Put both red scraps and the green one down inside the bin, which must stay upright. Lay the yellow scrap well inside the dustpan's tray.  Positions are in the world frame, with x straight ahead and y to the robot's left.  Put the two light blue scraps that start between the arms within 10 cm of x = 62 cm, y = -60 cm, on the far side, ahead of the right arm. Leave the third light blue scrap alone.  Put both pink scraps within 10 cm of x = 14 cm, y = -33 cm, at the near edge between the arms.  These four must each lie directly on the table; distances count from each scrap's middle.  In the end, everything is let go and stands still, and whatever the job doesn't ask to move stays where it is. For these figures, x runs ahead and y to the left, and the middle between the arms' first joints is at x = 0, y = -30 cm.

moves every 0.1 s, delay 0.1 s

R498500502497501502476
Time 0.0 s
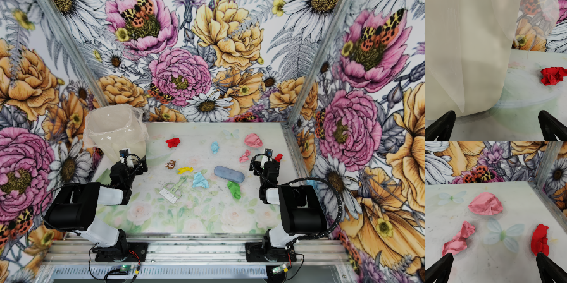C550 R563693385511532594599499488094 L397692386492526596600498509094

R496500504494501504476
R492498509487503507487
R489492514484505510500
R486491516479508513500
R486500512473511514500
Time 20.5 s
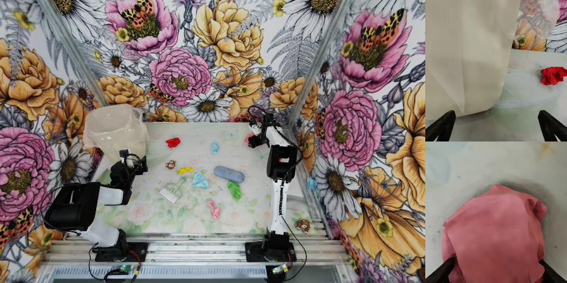C550 R562715429481590539590499544079 L397692386492526596600498509094

R498504499
R499504499
R500503499
hold
hold
hold
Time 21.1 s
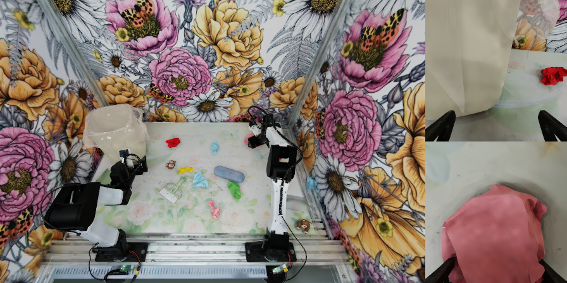C550 R562716429481590539589500545079 L397692386492526596600498509094

hold
R500487497
R499474495
R489458479500495500490
R478445464500490499490
R463441444500483498490
R451440435501478497490
R445454429501475497490
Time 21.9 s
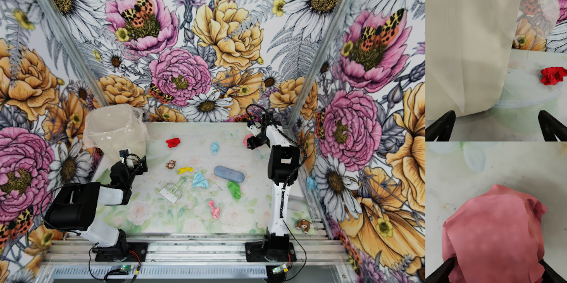C550 R556706418478591534585501553079 L397692386492526596600498509094

R445469427499474497490
R448482426498474497490
R450487426498474498490
R450489425499474498490
R450489425499474499490
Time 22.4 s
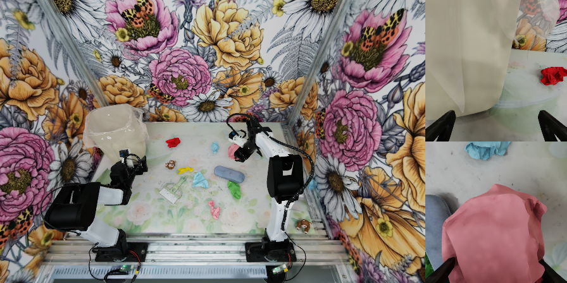C550 R532697391471593523562500579078 L397692386492526596600498509094

R450490425500474500490
R450492425500475501490
R452496425499475501490
R452497426500476502490
R452499427500476503490
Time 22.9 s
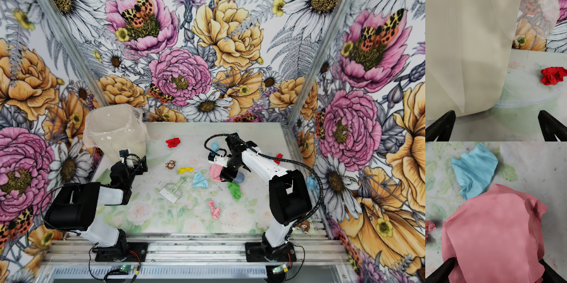C550 R509695361465593510530501596078 L397692386492526596600498509094

R452501427500477504490
R454502432501478505490
R455505435501480505490
R463511447501485505490
R469517457501489505490
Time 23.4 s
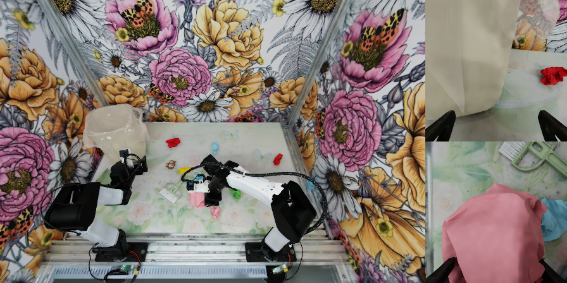C550 R488697332461592496493501600078 L397692386492526596600498509094

R479523473500494504490
R485526485500497504490
R490528493
R494529495
R496523496
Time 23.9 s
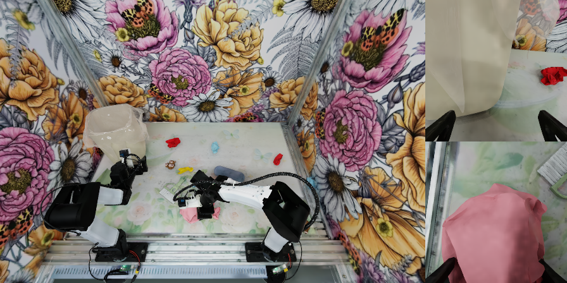C550 R480707323458591492483500599078 L397692386492526596600498509094

R497519497
R498515498
R500515497
R501511497
R503508496
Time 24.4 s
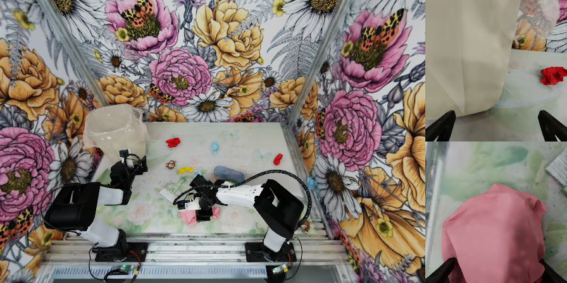C550 R478713323457590493483499599078 L397692386492526596600498509094

R503505496
R504505495
R505505494
R505505494
R505504495
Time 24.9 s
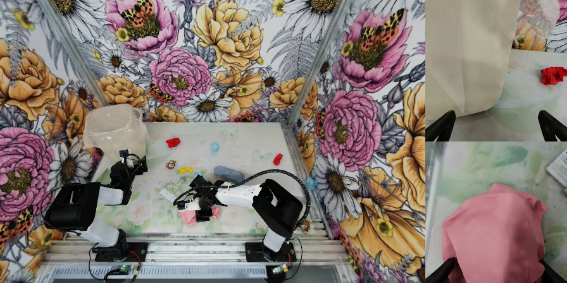C550 R478714323456590493484499599078 L397692386492526596600498509094

R503501498
hold
hold
R500499500501500500517
R500499500501500500517
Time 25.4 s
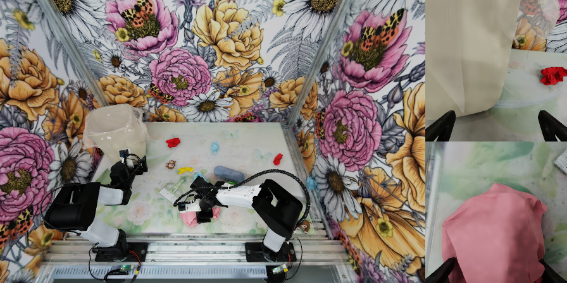C550 R479715322457590493484501599079 L397692386492526596600498509094

R500499500501500500515
hold
R500498501
R500498501
R500498501
R500498501
R500498502
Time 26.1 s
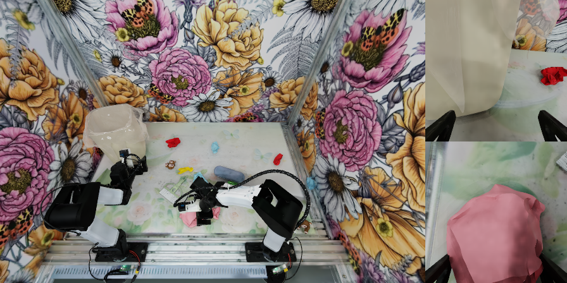C550 R479715322457590492484501599093 L397692386492526596600498509094

R501499501
hold
hold
hold
hold
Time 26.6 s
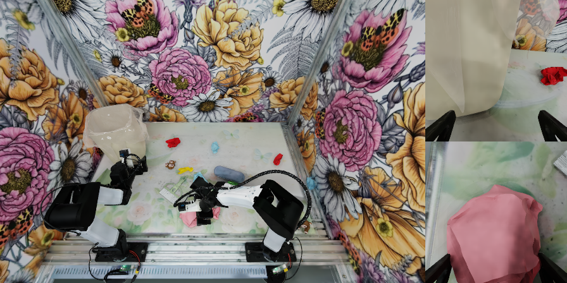C550 R479714322457590493484500599093 L397692386492526596600498509094

R501489501
R503477501
R504460506499504499500
R504447512499508498500
R505454530497523495500
R509468543494537490500
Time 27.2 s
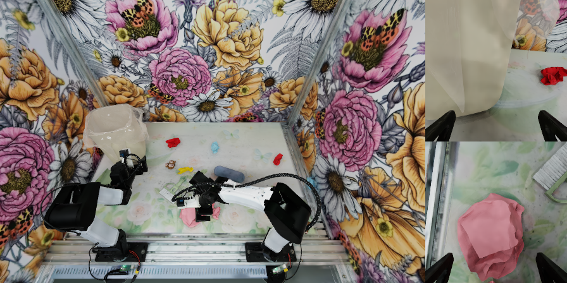C550 R478702324455589496488498599093 L397692386492526596600498509094

R512486557492552488500
R512498565492561488500
R512508568493564491500
R511510569496565495500
R508514554498552497500
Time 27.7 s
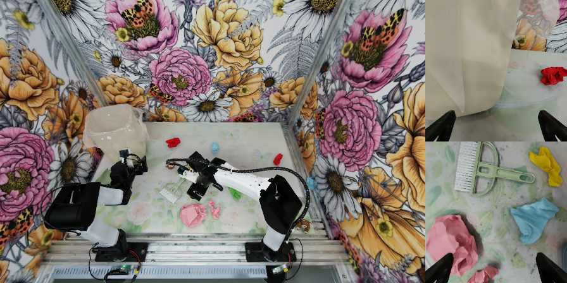C550 R480695347467593517549501587093 L397692386492526596600498509094

R506516540500539499500
R503513524500524500500
R500507517501514501500
R499503514502508501500
R498502512502504500500
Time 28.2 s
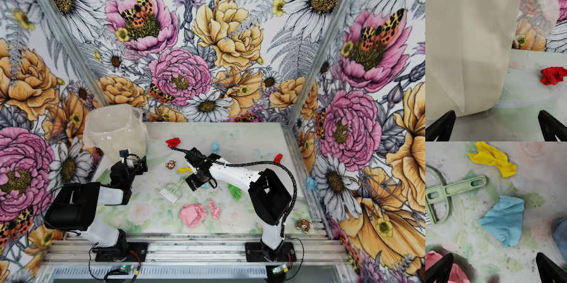C550 R482698357477594526578502562093 L397692386492526596600498509094

R498503511502503500500
R498503510
R498502509
R498500506
R499499504
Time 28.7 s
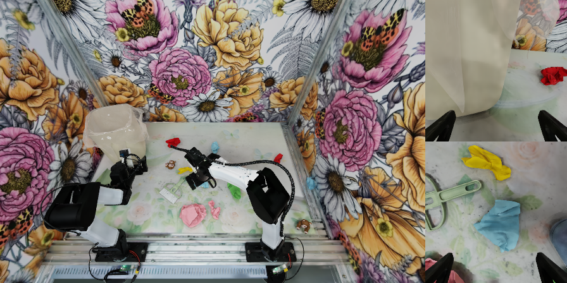C550 R482699359478594528580501559093 L397692386492526596600498509094

R499499501
hold
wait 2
R497511505
R494522510
R493533511
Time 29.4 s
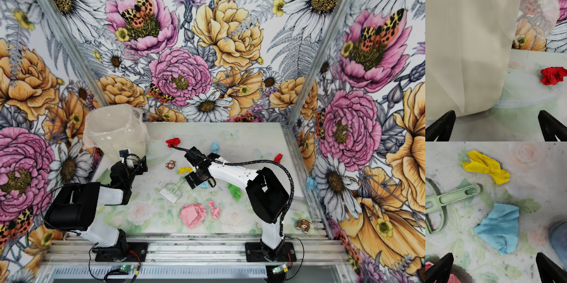C550 R481700361478593529581501559093 L397692386492526596600498509094

R493538510
R495533506
R498530502
R500524499
R501520499
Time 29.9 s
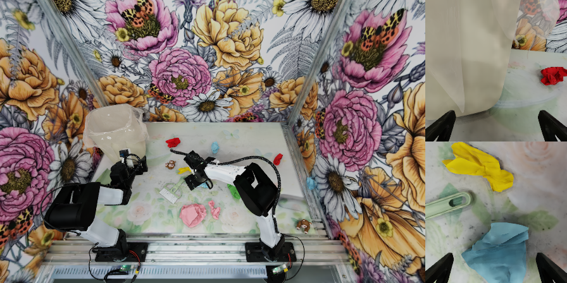C550 R479712364478593529581501558093 L397692386492526596600498509094

R502514498
R503511496
R504509495
R505509494498498498500
R505509493498498498500
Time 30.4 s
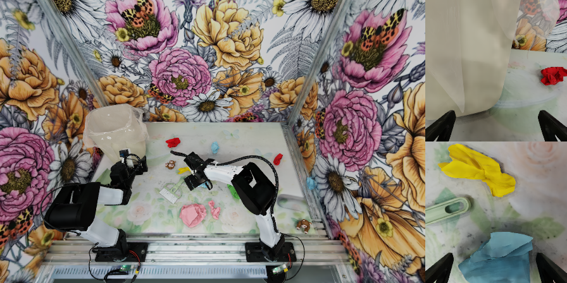C550 R478714365477592531581501558093 L397692386492526596600498509094

R505509493498498498500
R505508494498499498500
R502505496
R500502498
hold
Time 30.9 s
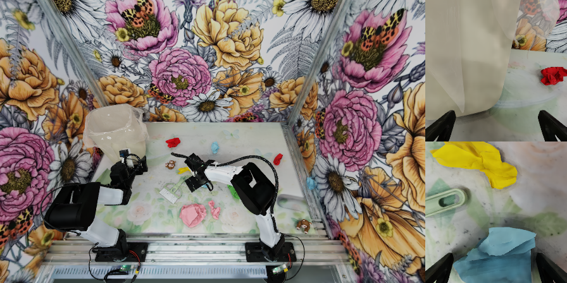C550 R479716364478593529581500559093 L397692386492526596600498509094

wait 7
R501501499499500500460
R501501499499500500460
R501501499499500499460
R502501499499500499460
R502501499499500499460
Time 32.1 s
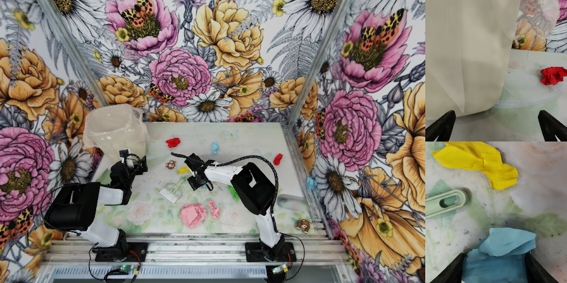C550 R479716364478593529581501559066 L397692386492526596600498509094

R502501499499500499460
R502501499
R502501499
R502501499
R502501499
R502501499
R502501499
hold
R502501499
hold
hold
R501501499
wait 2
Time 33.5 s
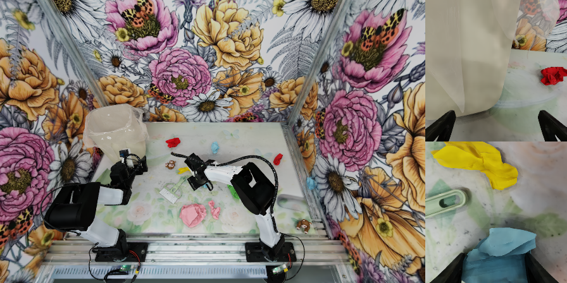C550 R479716364478593529581501559066 L397692386492526596600498509094

R503487499
R504474499
R516459510500504500490
R524444524502507502490
R536438546505512505490
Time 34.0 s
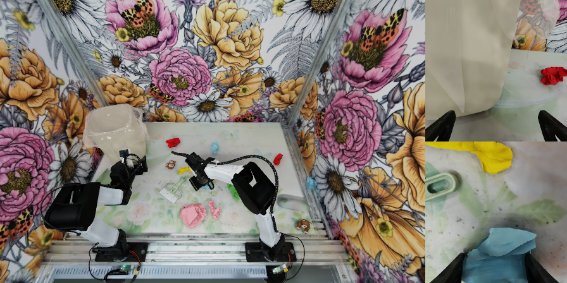C550 R484715363485596523582499558066 L397692386492526596600498509094

R544438560507514506490
R550449565507516506490
R552459564507516504490
R551470563506515504490
R550480563505515503490
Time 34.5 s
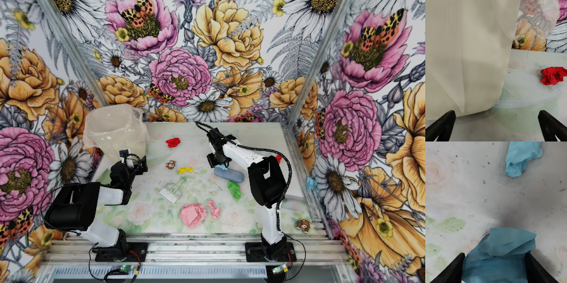C550 R507700386490595529593499536066 L397692386492526596600498509094

R551486564505515503490
R551486566505515503490
R549485566507515503490
R548485564507514503490
R538494554507512503490
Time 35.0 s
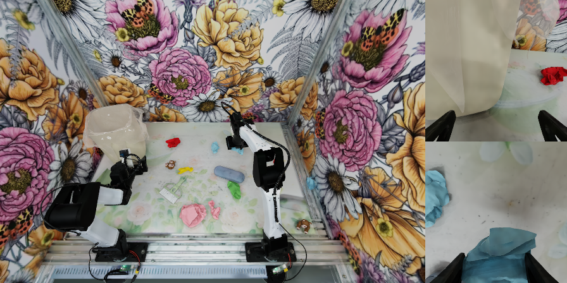C550 R532700411498595530599498513066 L397692386492526596600498509094

R529502548506510503490
R515511535505506502490
R505514529506504502490
R498512521506502502490
R495506523508501503490
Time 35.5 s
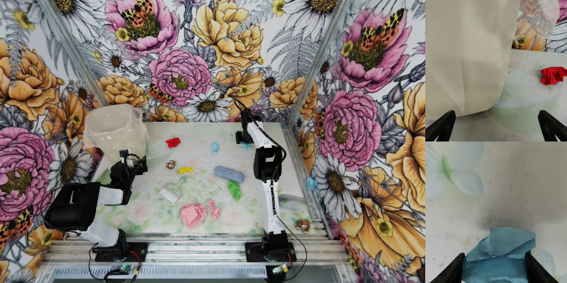C550 R545710423501596528600498502066 L397692386492526596600498509094

R493500525511501503490
R493497526512501503490
R493494525512501503490
R493496522511501503490
R494496519509501503490
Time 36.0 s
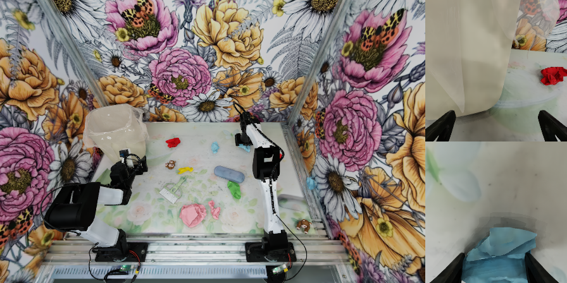C550 R545715425501596528600498502066 L397692386492526596600498509094

R494494517509501503490
R494492516509501502490
R494492516508501502490
R495492515508501502490
R495492514507501502490
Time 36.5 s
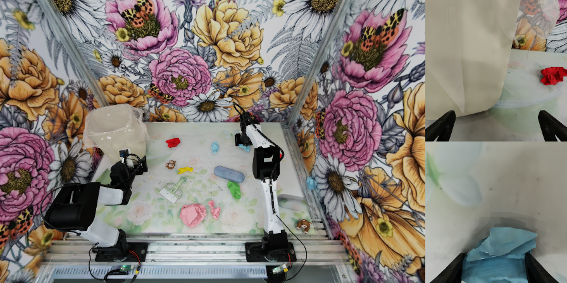C550 R544716426500595530600499502066 L397692386492526596600498509094

R495493513507501502490
R496493511506501502490
R497493508504501501490
R498493505503500501490
R499493503
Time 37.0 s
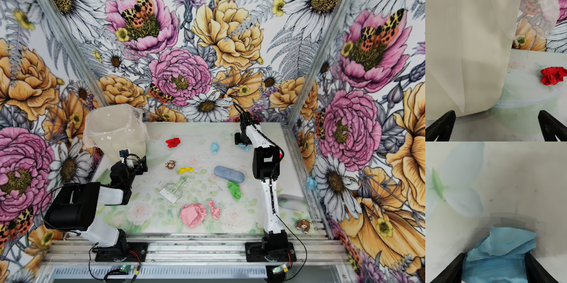C550 R544716429500594534600500501066 L397692386492526596600498509094

R499494503
R499494501
R499494501
R500494501
R500495501
R500494501
R500495501
R500495501
R500495501
R500495501
R500495501
R500496501
R500496500
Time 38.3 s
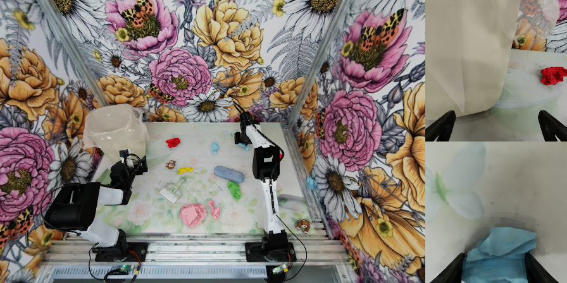C550 R544716430499594535600501501066 L397692386492526596600498509094

R500497500
R500498499
R500498499
R500498499
R500498499
R500498499
R500498499
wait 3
